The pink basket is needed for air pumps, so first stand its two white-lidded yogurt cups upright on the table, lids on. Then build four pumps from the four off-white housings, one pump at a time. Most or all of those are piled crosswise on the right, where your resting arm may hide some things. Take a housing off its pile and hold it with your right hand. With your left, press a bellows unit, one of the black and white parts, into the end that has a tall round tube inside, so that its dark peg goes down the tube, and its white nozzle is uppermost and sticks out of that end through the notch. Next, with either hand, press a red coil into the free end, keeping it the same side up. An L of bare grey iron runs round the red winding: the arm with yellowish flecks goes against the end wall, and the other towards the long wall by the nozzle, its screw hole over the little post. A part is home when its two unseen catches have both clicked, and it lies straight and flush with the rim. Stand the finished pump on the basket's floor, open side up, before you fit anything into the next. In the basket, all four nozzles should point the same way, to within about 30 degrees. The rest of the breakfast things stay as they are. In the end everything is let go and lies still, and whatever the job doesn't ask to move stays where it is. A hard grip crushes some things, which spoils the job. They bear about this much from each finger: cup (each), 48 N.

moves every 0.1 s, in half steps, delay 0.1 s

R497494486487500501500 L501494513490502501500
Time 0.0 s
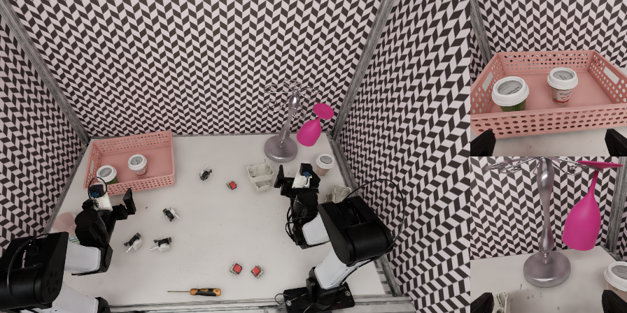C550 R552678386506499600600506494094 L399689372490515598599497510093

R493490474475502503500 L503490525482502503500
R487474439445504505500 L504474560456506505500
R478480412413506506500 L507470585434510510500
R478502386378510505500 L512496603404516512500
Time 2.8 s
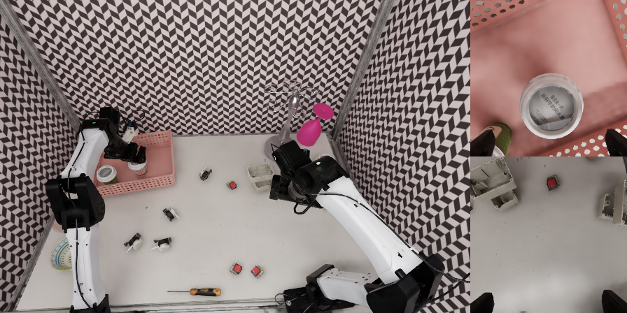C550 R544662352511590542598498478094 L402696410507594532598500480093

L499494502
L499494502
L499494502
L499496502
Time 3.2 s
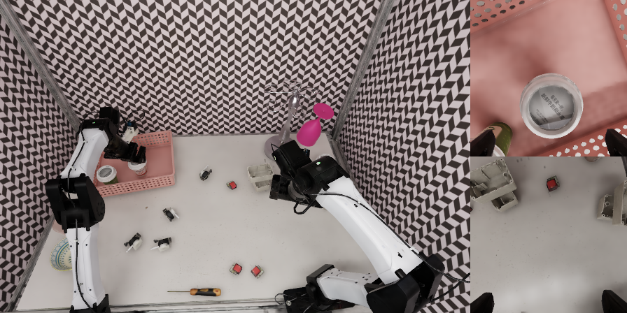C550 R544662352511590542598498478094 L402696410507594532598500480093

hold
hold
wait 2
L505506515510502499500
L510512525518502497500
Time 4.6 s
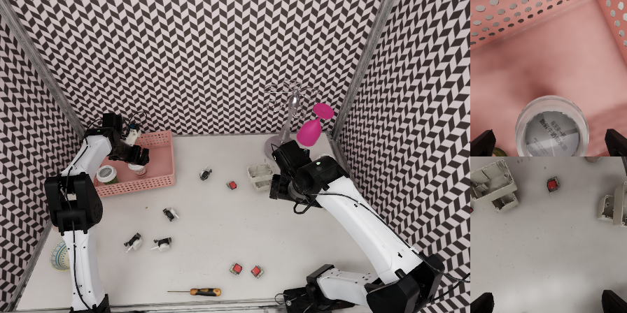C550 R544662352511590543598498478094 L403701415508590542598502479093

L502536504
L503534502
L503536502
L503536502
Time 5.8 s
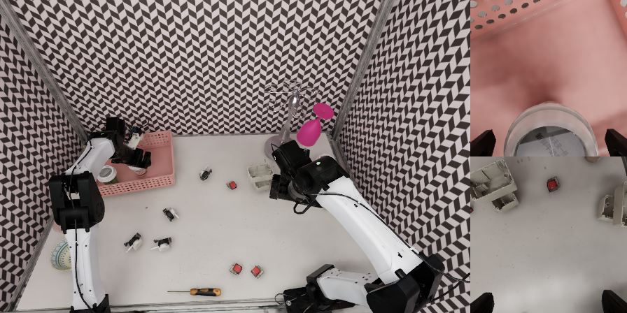C550 R544662352511590543598498478094 L404706415508591540598501479093

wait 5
L500496500
L500496500503500499495
L500496500503500499495
L499494502502500501493
L500484504504500500493
L498482506504500500493
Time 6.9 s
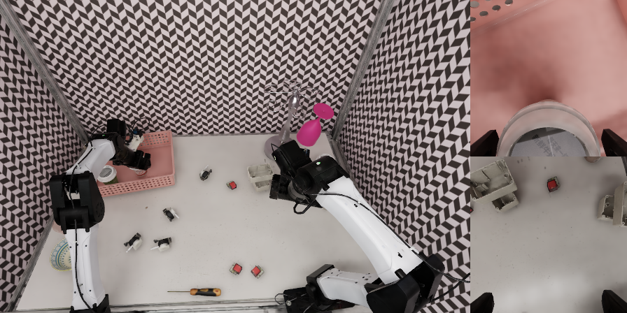C550 R544662352511590543598498478094 L404708414508592539598500479087

L498482506504500500493
L498484506504500500493
L498484506504500500493
L498484506504500500493
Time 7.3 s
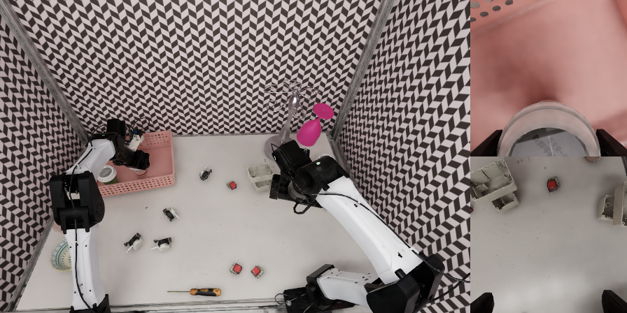C550 R544662352511590543598498478094 L404708414508592539598500479075

L500484504504500500493
L500488504503500499493
L498488503502500501493
L498490503502500501495
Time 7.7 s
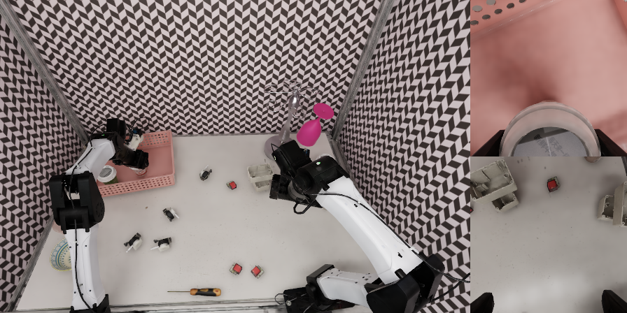C550 R544662352511590543598498478094 L404708415508591540598500479070

L500494500502500501495
L499484497500500500506
L500470496
L500430496
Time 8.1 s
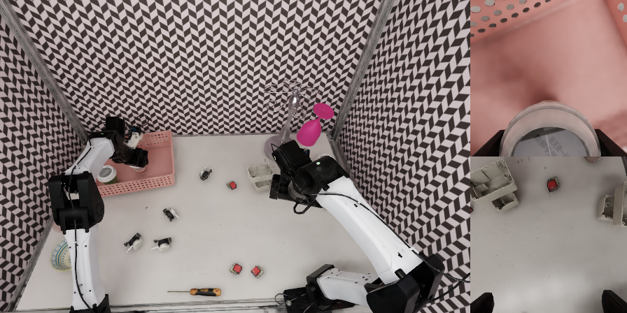C550 R544662352511590543598498478094 L404705415508591541598501479070

L500392496
L501364491507500500500
L502370482509500501500
L514432419487500499500
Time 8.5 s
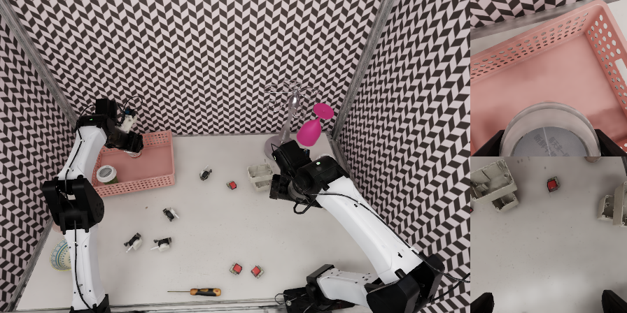C550 R544662352511590543598498478094 L403683418507586550598504479070

L526466374472500499500
L537498336471500498500
L540510328479500499500
L538526334488498500500
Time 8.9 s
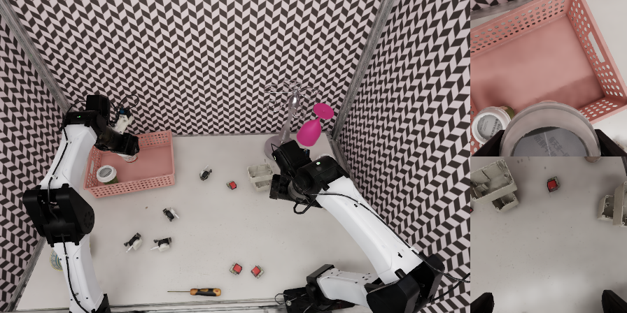C550 R544662352511590543598498478094 L408674398509590542598500478070

L532528354
L519580419503494502500
L507632471503494502500
L495658516502494504500
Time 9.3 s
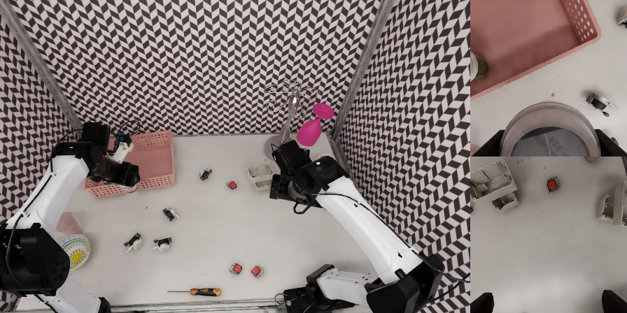C550 R544662352511590543598498478094 L414677372510591539597498478070

L492660531
L493624536505498503500
L494600534508498503500
L494578527505498503500
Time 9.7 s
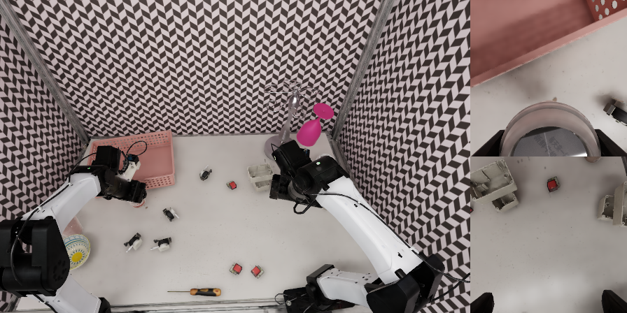C550 R544662352511590543598498478094 L414696371510592538598499479070

L494566517
L493560510
L495562504495498504500
L494558498492498502500
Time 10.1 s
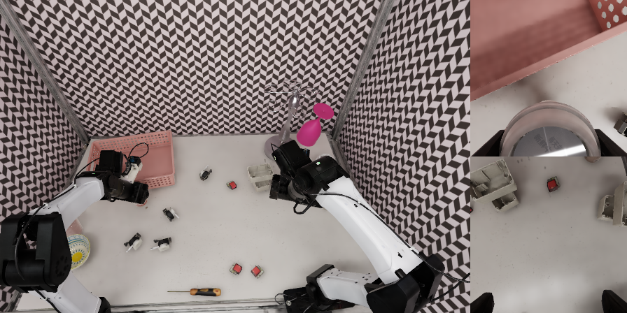C550 R544662352511590543598498478094 L414701375509590544598500479070

L493554496491498503500
L494548494491498503524
L495546492491498503524
L495548490489498502515
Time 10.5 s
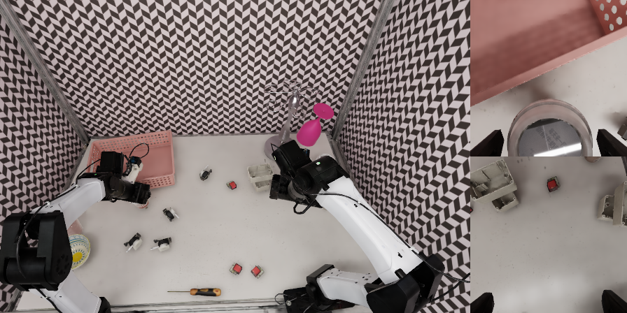C550 R544662352511590543598498478094 L414702376509589545598500479086

L494550487487498501500
L495546485487498501500
L496534488489498502500
L495496485
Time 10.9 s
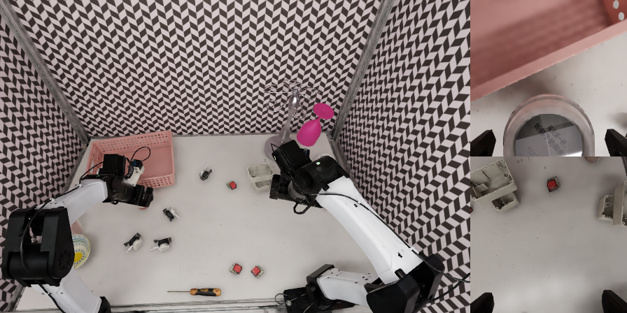C550 R544662352511590543598498478094 L413708375509591541598500479093

L494466484
L494424472
L493382467
L477342492501486498500
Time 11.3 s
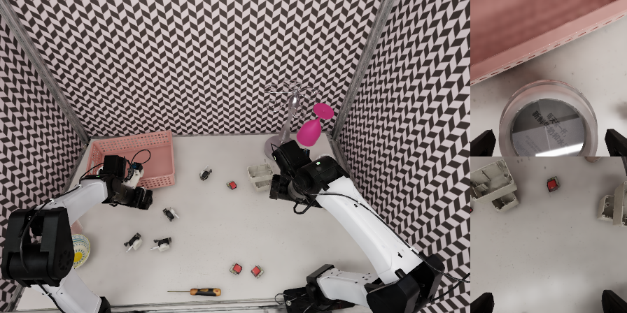C550 R544662352511590543598498478094 L413706372508592538598500480093

L460326514496472495500
L420378543484438492500
L389444550467412488500
L372518551457392486500
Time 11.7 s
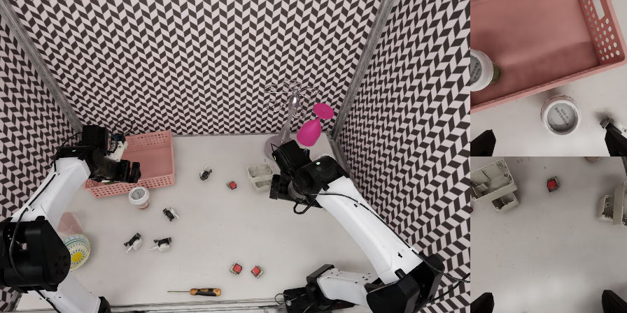C550 R544662352511590543598498478094 L409680380505589546600499491093

L366548549457382486500
L384558537469392492500
L400558530479402499500
L433550504484428499500
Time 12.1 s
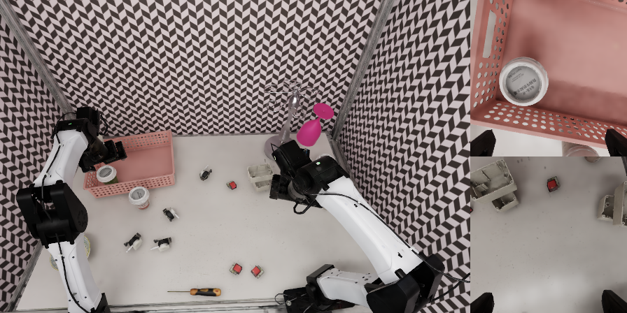C550 R544662352511590543598498478094 L389685395491595530590496543093

L456540498488450500500
L475526487492472502500
L483516486496484502500
L486508489498490503500
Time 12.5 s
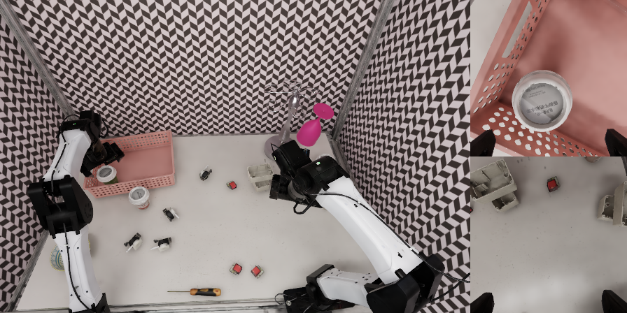C550 R544662352511590543598498478094 L381694397484597520574499567093

L488506490496494502500
L488492492
L489488495
L489488495
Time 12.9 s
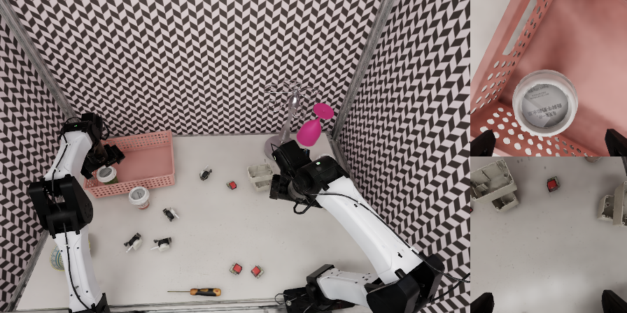C550 R544662352511590543598498478094 L381696396483597518572499569093

L489488495
L490490493
L492494495
L495498492
L500498496
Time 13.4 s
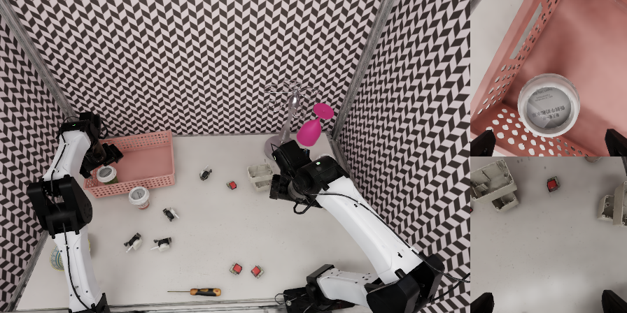C550 R544662352511590543598498478094 L380695396482597519572500570093

hold
hold
hold
hold
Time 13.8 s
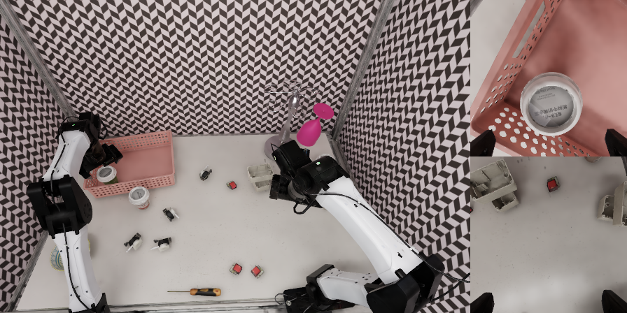C550 R544662352511590543598498478094 L380695396482597518571500570093

L497500505508500505500
L493502510516498513500
L490510515523498520500
L487500527531498525500
L483500537532500521500
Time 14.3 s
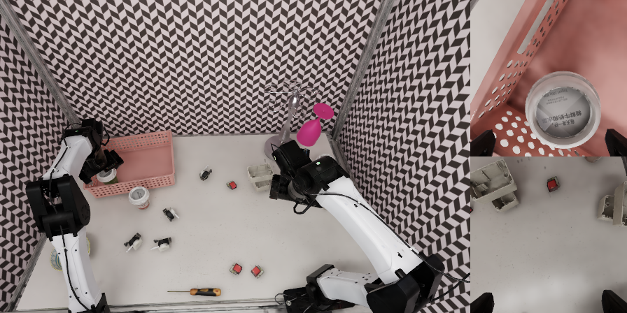C550 R544662352511590543598498478094 L378701393477596517570504571093

L489506543528500516500
L491510540520502510500
L494514527515502507500
L498518522509502504500
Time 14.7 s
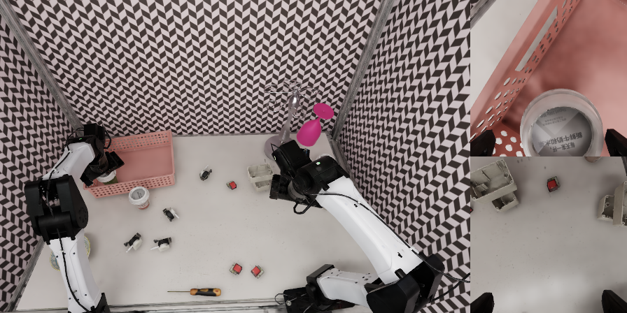C550 R544662352511590543598498478094 L376703397471592526570501572093

L500526514505502503500
L500520512
L502520508
L504520505
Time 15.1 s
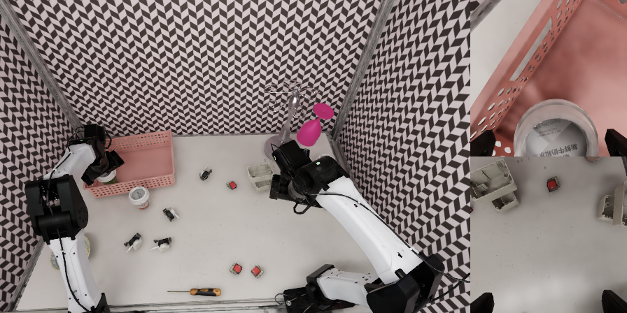C550 R544662352511590543598498478094 L375704399470591529569500572093

L505520503
L503520502
L504520500
L504518500
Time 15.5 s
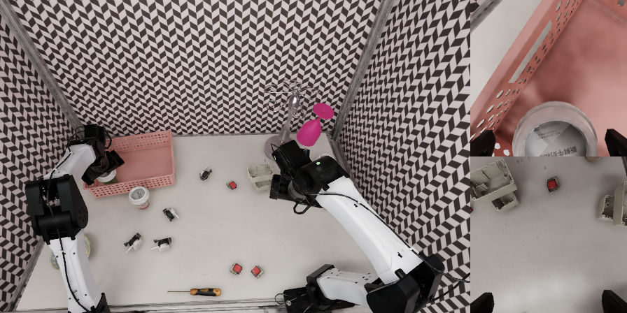C550 R544662352511590543598498478094 L375705399470591530569500572093

L503514502
L503508502
L503502502
hold
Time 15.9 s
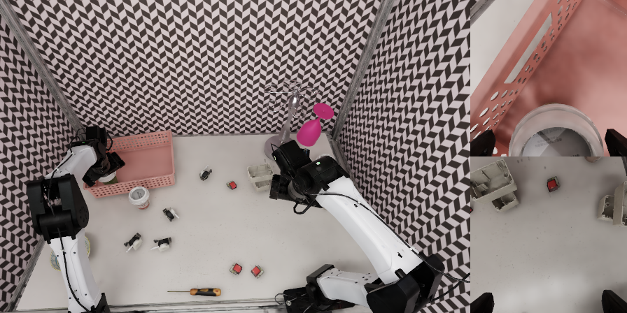C550 R544662352511590543598498478094 L375707399470591529569500572093

hold
hold
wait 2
R491506513496510502495 L500498500500500500495
R482514529495520504495 L501498498500500500495
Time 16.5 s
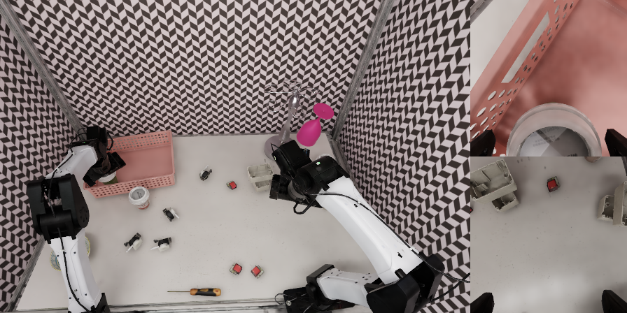C550 R544662352511590543598498478094 L376707399470591529570500571093

R458532566492546509500 L500498500500500500493
R436540599495570516500 L500500500500500500493
R419546629500592519500 L500498500500500500493
R415550643505606518500 L500498500500500500493
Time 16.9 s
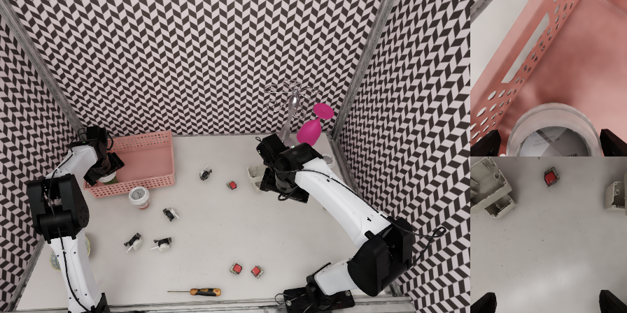C550 R539669359517593532593495464089 L376707399470591529570500571084

R414550644509614513500 L501480498500500500493
R419550640511618509500 L501462498500500500493
R433548619508610503500 L501416498500500500493
R448546595505604496500 L500372500503500499493
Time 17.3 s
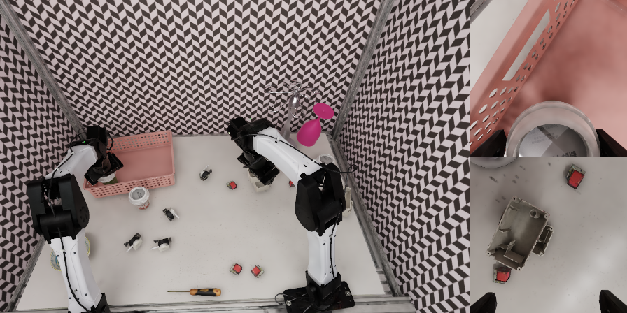C550 R523679384523595521564501424089 L376706399470591528570501571074

R476536551503578495500 L500344481503500499493
R499528516503556492500 L506340454498498499493
R521522482495534490500 L516366401492498497493
R519516489495520490500 L523372365492496497493
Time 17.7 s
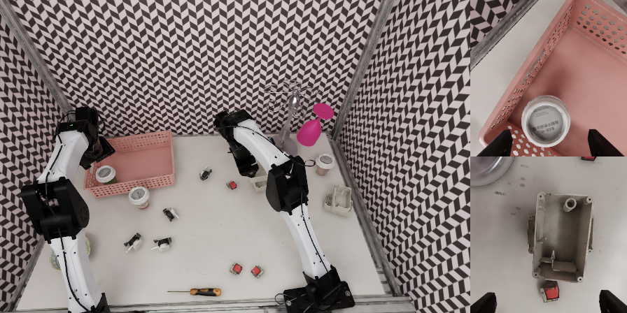C550 R513688399528595514526506404089 L376685400469590531570499571062

R515514495495510490500 L528420335496494500493
R512514496495506490500 L528470330500494500493
R512508496497504491500 L523554365503494499493
R513504494497504491500 L513604420507494500493
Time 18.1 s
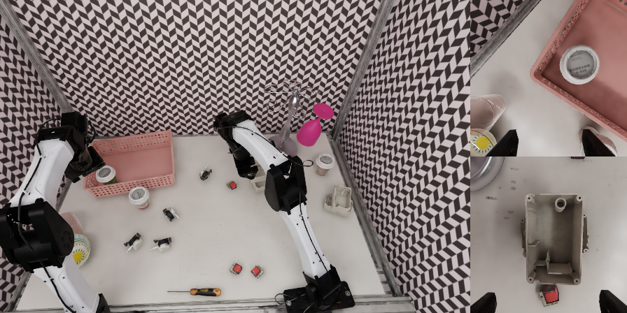C550 R513689399529595511522505402089 L380675377470592526570503571054

R514504497497502491500 L502622482514494500493
R512504496497502491500 L495618518518494502493
R511504498497502493500 L491582540525494502493
R509504497 L489564543524494504493
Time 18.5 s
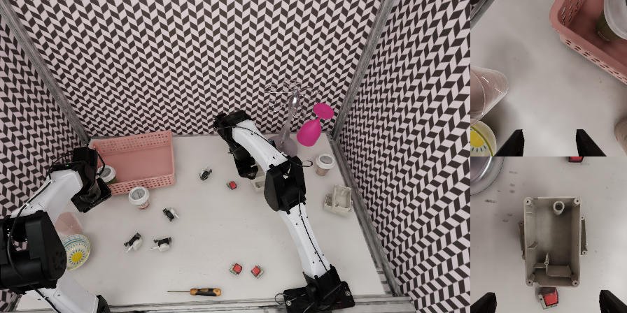C550 R514689399531594511521504402089 L383697361471594519570507571043

R504502498 L491544537521494501493
L492528528516494501493
L493516522513494501493
L495514516510496499493
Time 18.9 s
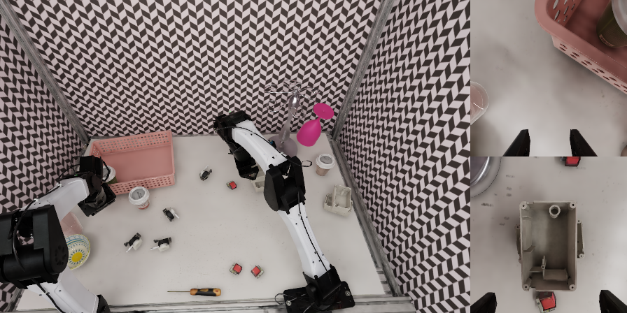C550 R515690398533594510520503402089 L382707365470592525570504572033

L496512509507496500493
L497510505506496499493
L498504503504496498540
L498502503503496499540
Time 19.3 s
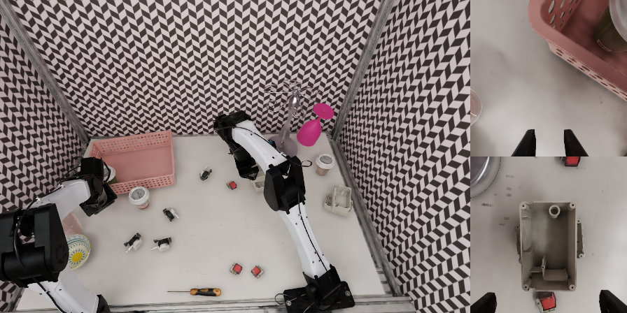C550 R515690398533594509520503402089 L382709366469591528569502572033

L499500502503496499540
L497500501503496499531
L497500501503496499522
L498500499501496498506
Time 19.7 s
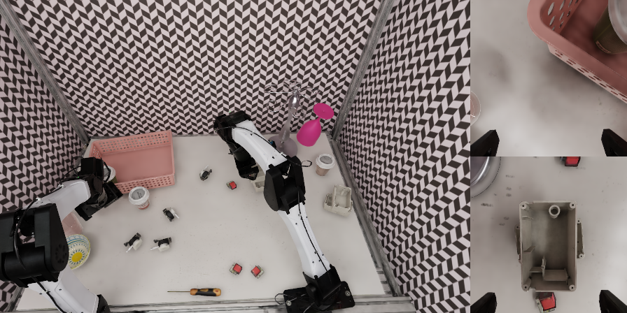C550 R515690398533594509520503402089 L382709367469591528569501572090

hold
hold
hold
L506484494
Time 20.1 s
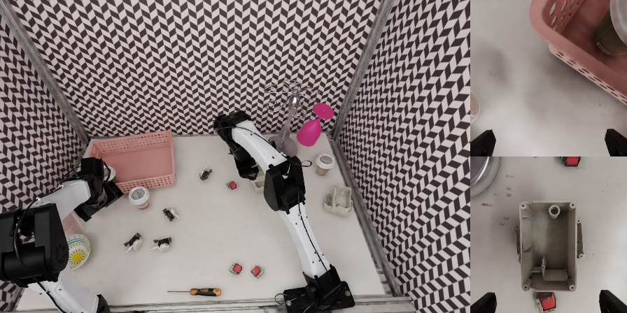C550 R515690398533594509520503402089 L382709367469591528568500573093

L511470490
L518432483
L524394477
L530350486500516504500
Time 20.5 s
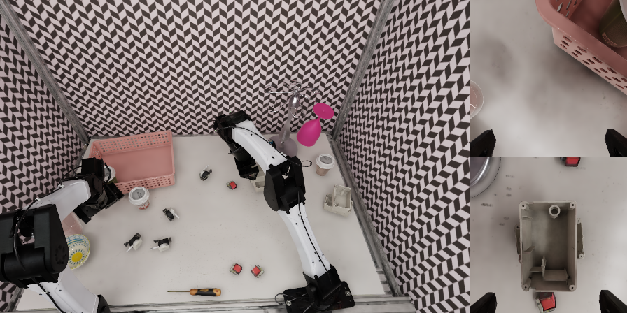C550 R515690398533594509520503402089 L383709365470592525568502574093

L531328489495528508500
L544370483477558514500
L558424469459584519500
L570474457447602523495
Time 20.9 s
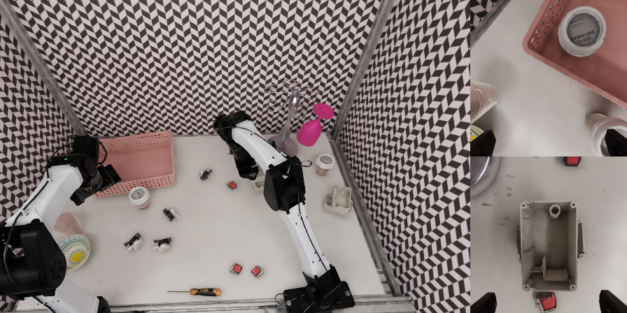C550 R515690398533594510520503402089 L388684367470590532578504562093

L574492459446612525495
L572494470452616523493
L571496479454620520493
L570496483458622518493
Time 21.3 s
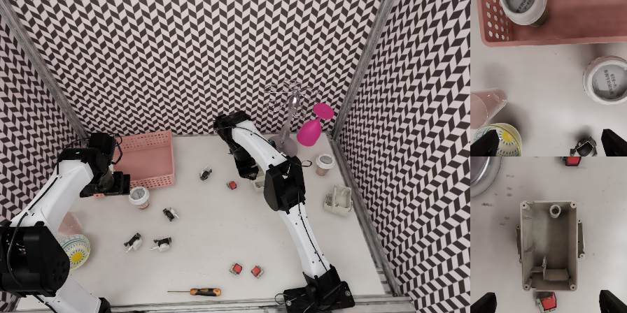C550 R515690398533594510520503402089 L398682363474593524596521520087

L572494484459622516493
L575494484461624513493
L576492485462626511493
L576494485464626508493
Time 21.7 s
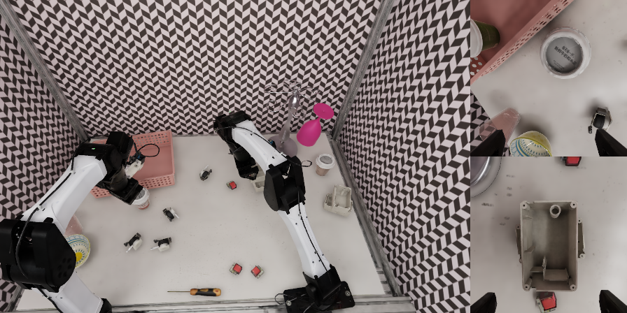C550 R515690398533594510520503402089 L408682363478595520587529461076

L577494483465626506493
L577504483466626504493
L580512483466628504493
L580532483468628501493
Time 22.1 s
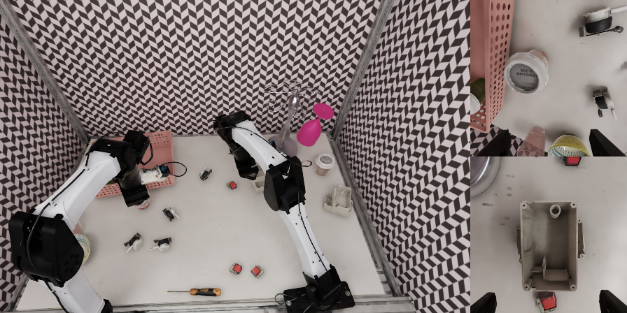C550 R515690398533594510520503402089 L421682363483597515541521411065

L580544483469628499493
L579562484473628497493
L581580485474630495500
L575584487477620495500
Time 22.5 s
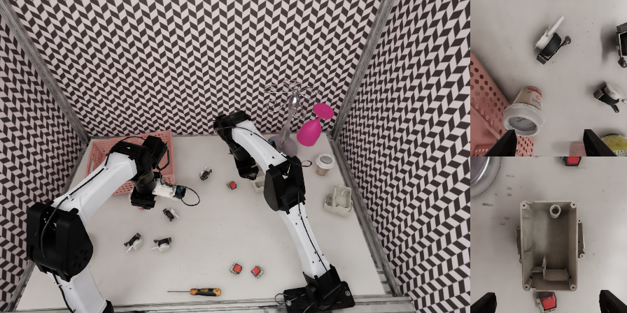C550 R515690398533594510520503402089 L432690362487599510483508402055

L572578492481608493500
L555558495488580490500
L541544495490558489500
L525534495494536491500
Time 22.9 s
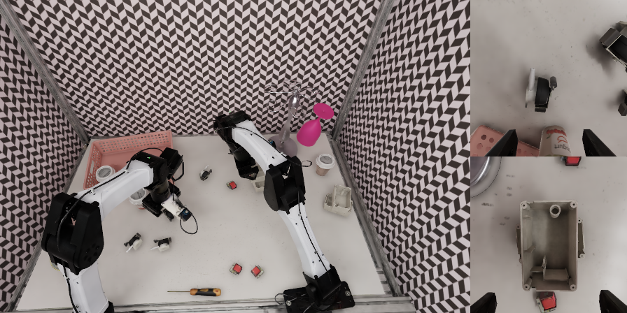C550 R515690398533594510520503402089 L441701361490599506443499418055

L519530493494522491500
L516522489493514493500
L515514488493510493500
L515508488493508493500
